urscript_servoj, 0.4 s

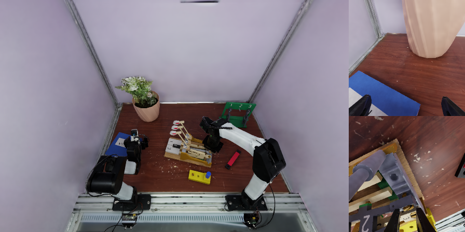R joints 33 101 78 -69 1 69, 263 -143 92, -3 -4 -100, -61 -79 5, 19. L joints -3 87 13 58 -14 1, 358 325 95, 94 19 -28, 17 -98 -9, 86. Camera -123 67 884, 64 1 -77, 0 -100 -1
servoj([0.5694, 1.7570, 1.3570, -1.2109, 0.0245, 1.2106]) # right
rq_move(198) # right
servoj([-0.0607, 1.5134, 0.2220, 1.0087, -0.2388, 0.0210]) # left
rq_move(0) # left

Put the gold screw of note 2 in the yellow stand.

servoj([0.5597, 1.7842, 1.3654, -1.2048, 0.0274, 1.2098]) # right
rq_move(202) # right
